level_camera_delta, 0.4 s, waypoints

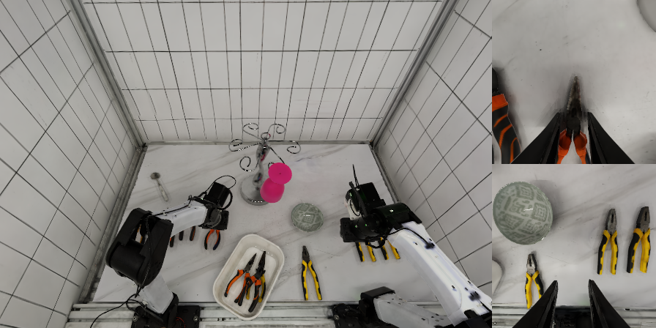R 322 748 344, 0 96 29, 100 0 0, 39. L -117 866 445, 4 95 32, 99 0 -11, 35. Camera 884, -1 76 65, 100 1 0

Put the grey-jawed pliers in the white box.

R500500500500500500501 L499502500500501500501
